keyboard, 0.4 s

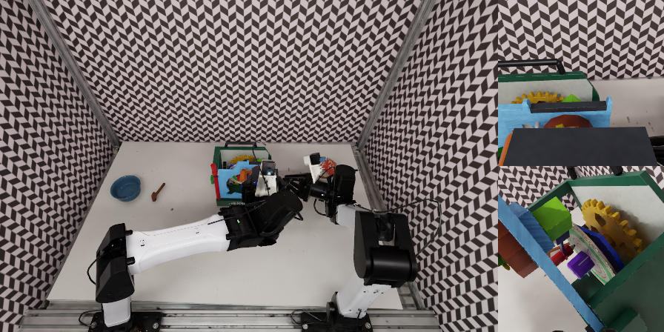R 128 682 505, -88 12 45, 45 48 76, 20. L 46 574 423, 4 25 97, 100 1 -4, 74. Camera 870, 0 77 64, 100 0 0

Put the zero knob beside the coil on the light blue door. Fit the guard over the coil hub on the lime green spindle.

R> x1 L> a3 f5 w34 q1 x40
